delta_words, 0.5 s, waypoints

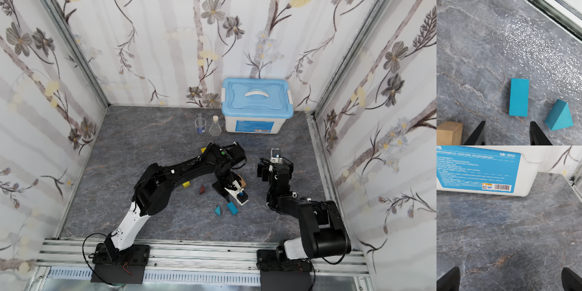R 259 882 481, 10 43 90, 99 -11 -6, 94. L 76 894 330, 31 88 -37, -80 4 -60, 41. Camera 974, 2 84 54, 100 -2 0

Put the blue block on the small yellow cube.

L left 4 down 2 near 9 tipnear 3 cw 1 tipleft 2 open 1
